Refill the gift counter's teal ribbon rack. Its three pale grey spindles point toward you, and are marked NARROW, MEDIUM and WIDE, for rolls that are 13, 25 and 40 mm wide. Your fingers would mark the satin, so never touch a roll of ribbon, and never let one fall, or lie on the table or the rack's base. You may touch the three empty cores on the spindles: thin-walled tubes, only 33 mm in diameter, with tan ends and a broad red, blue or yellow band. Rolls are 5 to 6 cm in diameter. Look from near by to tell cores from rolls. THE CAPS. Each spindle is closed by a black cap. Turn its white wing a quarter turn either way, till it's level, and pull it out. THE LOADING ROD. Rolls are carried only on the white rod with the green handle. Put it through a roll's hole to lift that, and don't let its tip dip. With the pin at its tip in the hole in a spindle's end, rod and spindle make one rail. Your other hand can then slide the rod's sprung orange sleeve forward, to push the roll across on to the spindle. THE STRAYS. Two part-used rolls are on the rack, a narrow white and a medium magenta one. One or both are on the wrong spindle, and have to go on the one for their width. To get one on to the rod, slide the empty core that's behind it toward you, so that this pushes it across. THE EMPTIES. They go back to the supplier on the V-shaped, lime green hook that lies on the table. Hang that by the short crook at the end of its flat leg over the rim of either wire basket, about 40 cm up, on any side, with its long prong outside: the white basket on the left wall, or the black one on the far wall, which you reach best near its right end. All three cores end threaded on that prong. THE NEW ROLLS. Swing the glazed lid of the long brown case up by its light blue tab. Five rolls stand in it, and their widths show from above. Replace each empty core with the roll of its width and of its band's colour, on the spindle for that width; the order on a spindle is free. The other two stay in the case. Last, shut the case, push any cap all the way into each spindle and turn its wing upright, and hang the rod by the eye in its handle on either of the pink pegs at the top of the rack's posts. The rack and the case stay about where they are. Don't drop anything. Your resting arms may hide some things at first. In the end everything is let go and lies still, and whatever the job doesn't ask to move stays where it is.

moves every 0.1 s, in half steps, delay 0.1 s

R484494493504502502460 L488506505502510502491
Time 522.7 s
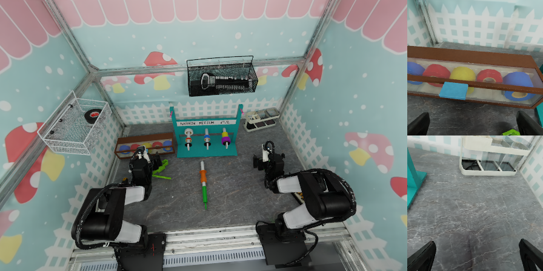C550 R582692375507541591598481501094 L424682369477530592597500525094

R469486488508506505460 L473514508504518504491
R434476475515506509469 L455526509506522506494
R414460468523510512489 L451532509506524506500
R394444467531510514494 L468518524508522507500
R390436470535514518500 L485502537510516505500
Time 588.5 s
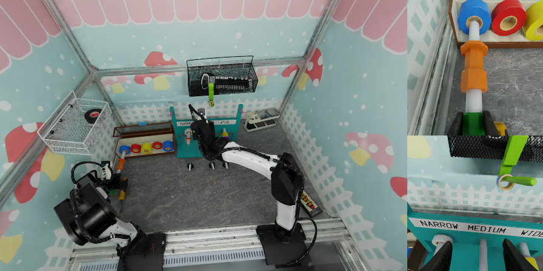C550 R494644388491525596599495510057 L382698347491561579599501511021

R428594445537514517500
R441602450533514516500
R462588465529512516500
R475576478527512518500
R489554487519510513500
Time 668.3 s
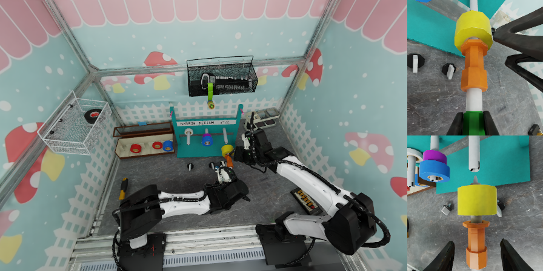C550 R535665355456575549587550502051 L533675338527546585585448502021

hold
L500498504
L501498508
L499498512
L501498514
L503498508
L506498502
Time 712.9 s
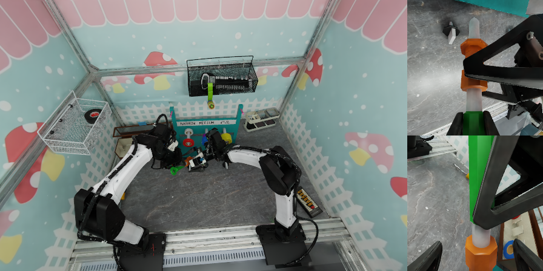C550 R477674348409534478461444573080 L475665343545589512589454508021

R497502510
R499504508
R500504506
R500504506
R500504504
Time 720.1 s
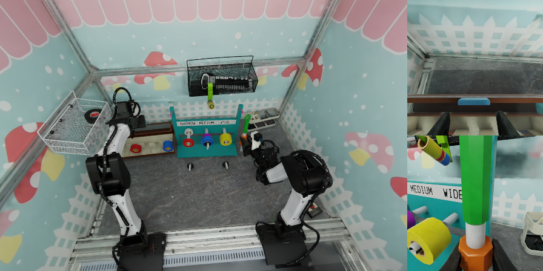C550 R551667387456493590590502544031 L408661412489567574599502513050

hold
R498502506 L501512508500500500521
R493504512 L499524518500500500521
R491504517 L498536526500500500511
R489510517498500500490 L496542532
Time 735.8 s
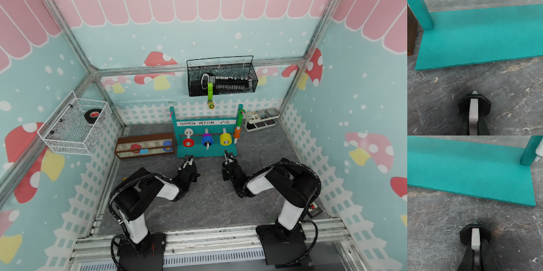C550 R530706364480556581597501524007 L480706362506555583600502491008

L500500500500500500494
R500478500500502502493 L500478500502498496494
R498456500500502506493 L500456500502496494494
R498438502506512522493 L502438502509488479494
R491426509513522539493 L502428506517478463494
R493428510519538567493 L500432504524464436494
R499430508524550588493 L496434502532454416494
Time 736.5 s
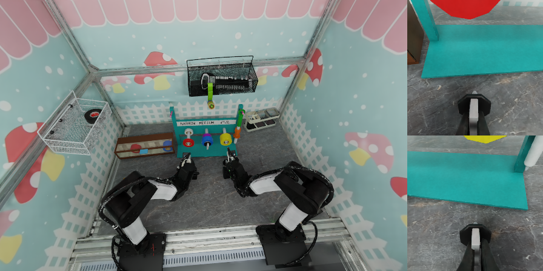C550 R530699364479553583598509518007 L480697363507550586600492496007

R500420504529556606493 L492434495537448398494
R497404508534558621493 L494428496540448388494
R499400508533556629493 L494422498540450380494
R504406506531552632493 L490426497538454376494
R508414503529548632493 L488434493536460376494
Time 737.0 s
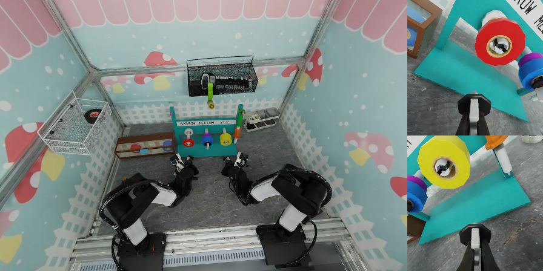C550 R530688364482530594578562496007 L480685363505527596576437514007

R508418501529542634493 L487438491536464376494
R508426499526536622493 L489446489532472388494
R508434499522528612493 L489452489527478400494
R507446513518522585493 L490468503519484425494
R502460526514514563493 L493482520513490449494
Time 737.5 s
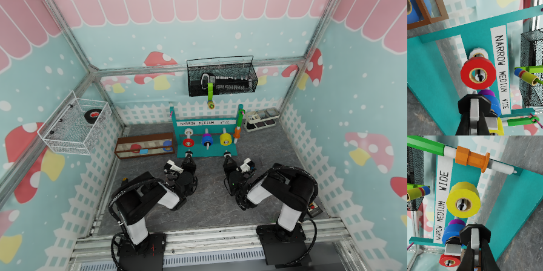C550 R530678364490509599525597494007 L480675363498507600523403507007

R498472536511510539494 L496496528506494470494
R500480536508506523494 L496498532503496484494
R500488526505504512494 L497502520501498492494
R499490514503502508494 L501508510
R493492508504500506494 L506512502
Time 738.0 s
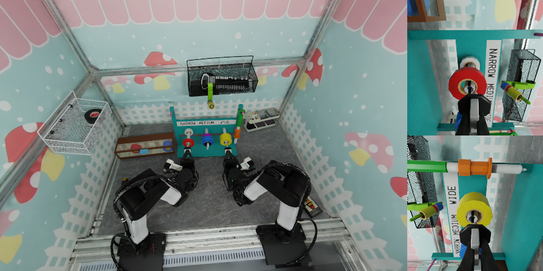C550 R531674369496502600501600498007 L478672368492501600502400501007

R494494506504500506494 L506512500
R494494506 L506512500
R494494506 L506512500
R494494504 L506510500
R496494502 L504506500
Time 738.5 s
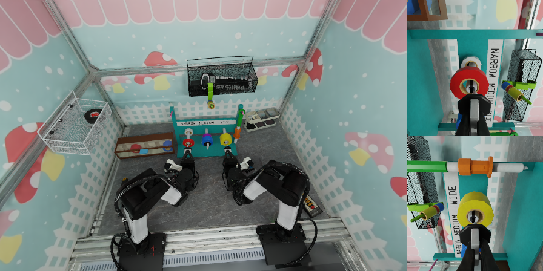C550 R530673369496501600500600499007 L479673368493501600501400501007

L502504500
L502504500
hold
hold
hold
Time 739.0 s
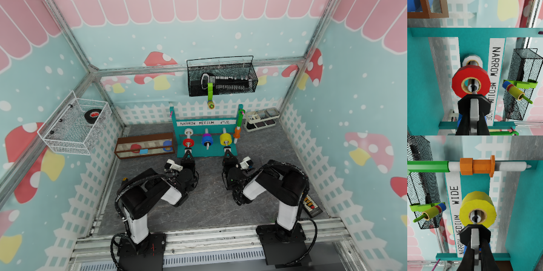C550 R530673369496500600498600500007 L479673368494502600501400502007

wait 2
R500502504498498498494 L502500504
R497502510 L501502508500502500494
R499502514 L501502512
R501502516498498498494 L497502514
R501508510 L497500510
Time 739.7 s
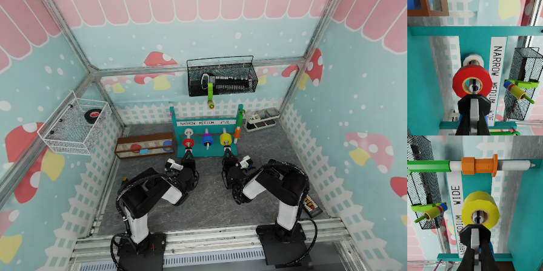C550 R530672371496499600497600501007 L479674369495502600501400502008

R502510506 L498500504
R500510502
R500510502
R502508502
R502510502
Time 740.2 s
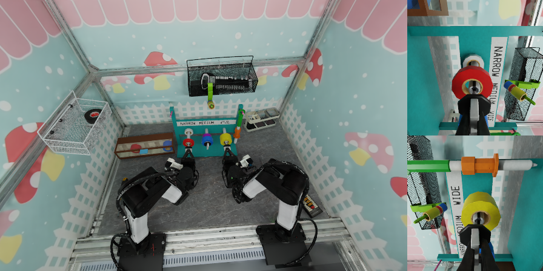C550 R530672371495499600497600501007 L479674370495502600501400502008

R502508502
R500506500
hold
hold
hold
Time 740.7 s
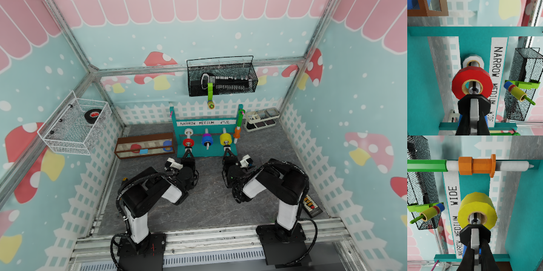C550 R530673372495501600499600499007 L479674370495502600501400502008

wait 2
R500500504 L500500504
R499500510 L499500508
R499500514 L501500514
R499498518 L501500518
R499498522 L504498524
R498498526 L502498530
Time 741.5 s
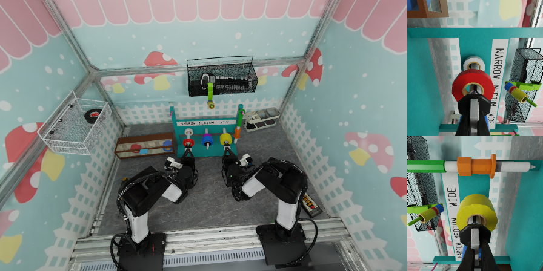C550 R530673374495501600499600499007 L479674371495502600501400502008

R498500526 L502500530
R499500522 L502498526
R497500514 L501498518
R498500506 L501500510
L502500506
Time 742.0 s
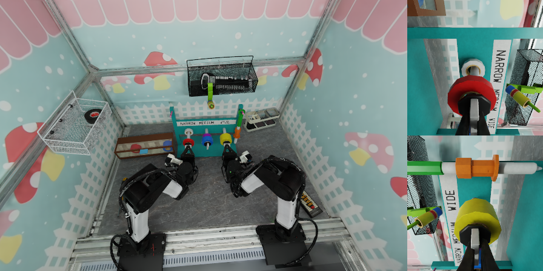C550 R530673378495501600499600499007 L479674376495502600501400502008

L502500504
L502498504
L502498504
L502498504
L502498504
L502498504
L502498504
L502498504
L502498504
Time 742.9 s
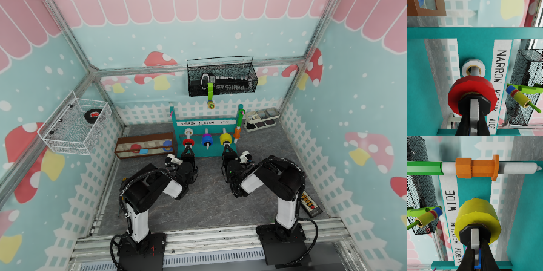C550 R530673378495501600499600499007 L479674376495502600501400502007

L502498504
R498494502502496472494 L502498504500500530494
R498490502502494444494 L502498504498500560494
R498492502502492408494 L500498504497498600494
R498492502500488384494 L500498504497496628494
R500492502500486384494 L500498504497496638494
R502494502499486390494 L500498504497496640494
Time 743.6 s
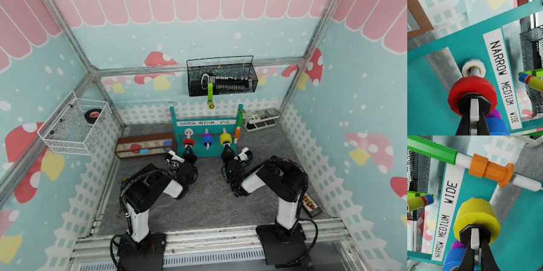C550 R529673378494503600536593499007 L479674376494501600543410504007

R502496502501490402494 L500500504496498642494
R502496502502492410494 L498500504496498646494
R502496502503496396494 L498500504495498632494
R502496504502498382494 L498500504496500616494
R502498504502500382494 L498500504496500586494
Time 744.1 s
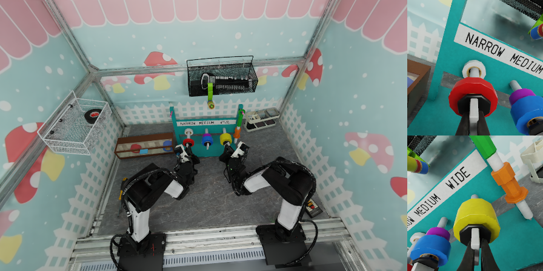C550 R529673378492506599581558503007 L479674376493499600595468507008

R500500504501500390494 L498500504498502562494
R500500504500500414494 L498500504499502540494
R500498504500500436494 L498500504500502524494
R500498504499500458494 L498500504501502514494
R500500504498502474494 L498500504501502508494
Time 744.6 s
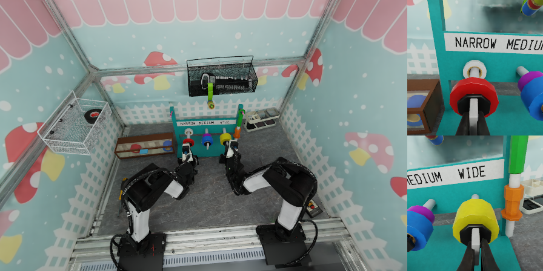C550 R529673378495507600599511504007 L479674376493499600600498507007

R500500504497502484494 L498500504502502506494
R500500504497502488494
R500500504499500490494
R500500502499500492494
R500500502499500492494
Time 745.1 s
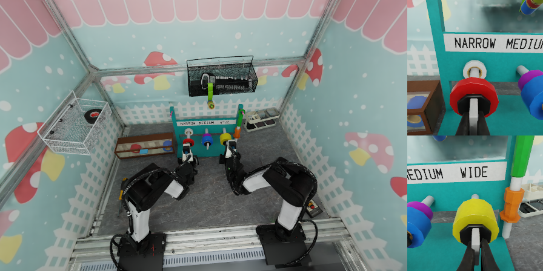C550 R529673378496508600600505504007 L479674376493498600600500507007

R500500502498500494494
R500500504498500494494
R500498504498500494494
R500498504498500494494
R500498502498500494494
R500500502498500494494
R500500504498500494530 L498500504500502504530
R500500504498500494530 L498500504500502502530
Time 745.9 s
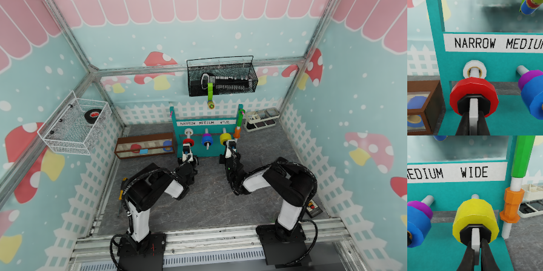C550 R529674378496508600600504504011 L479674376493498600600500507011

R500498502498500496521 L498498502500502502522
R504500494 L502500496
R505498492 L506500494
R505494492 L504500494
R508494476502504502500 L501492478502500500500
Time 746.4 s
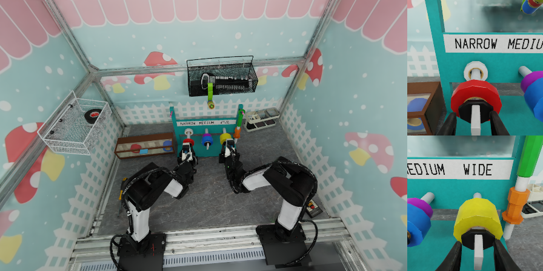C550 R528674379494510599600501506035 L478674377493498600600501507036

R513492461502506500500 L499484462504500498500
R512486441504506502500 L496486440
R509476428506506506500 L495478425506496494500
R509474428506506506500 L493470425509494491500
R510476435504506506500 L489472431509492491500
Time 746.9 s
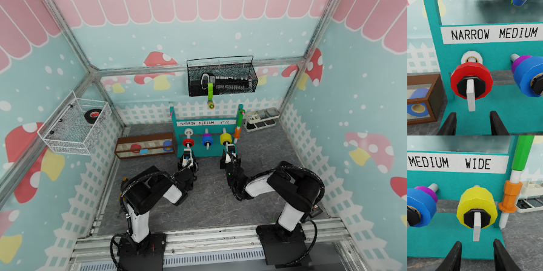C550 R529675370494511599600498506035 L480676368497501600600505503036

R511482451504506506500 L485478449507492492500
R511488463502506506500 L485484461504492494500
R509494479502506506500 L486484477504492494500
R509496487500504506500 L487482487504494494500
R509494493502504506500 L486480493507494492500
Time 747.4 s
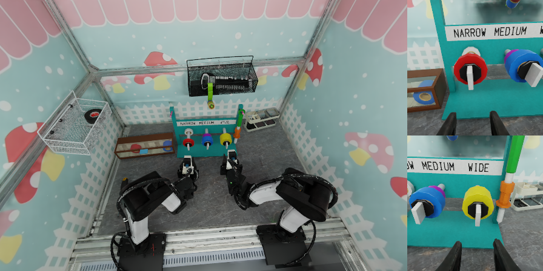C550 R529673362495509599600498506035 L481677360497501600600505503036

R508494495502504506500 L486480493507494492500
R506494494502504506500 L488480493507494492500
R506494494502504506500 L488482493504494494500
R504494494502502506500 L490484495504496496500
R502494496 L494488496
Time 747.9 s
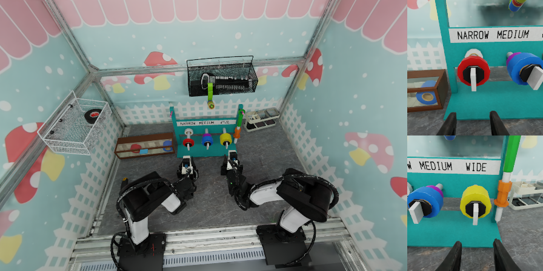C550 R530673361496509599600499504035 L480675360495499600600503505036

R500496498 L498494498
hold
hold
hold
hold
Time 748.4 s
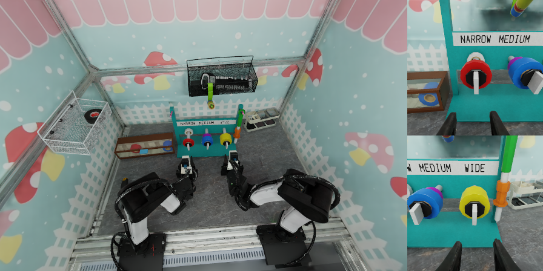C550 R530672361496509600600501504035 L479674359494498600600502506036

hold
hold
hold
hold
hold
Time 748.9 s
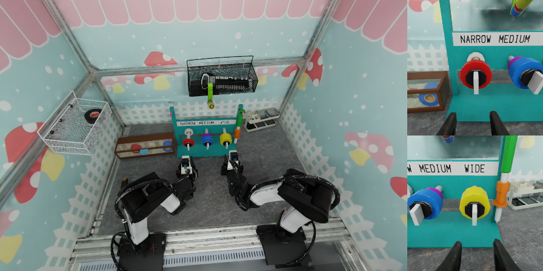C550 R530672361496509600600501504036 L479674359494498600600502506036

hold
hold
hold
hold
hold
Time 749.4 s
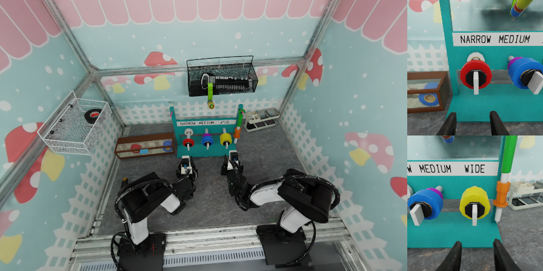C550 R530672361496509600600501504036 L479674359494498600600502506036

done
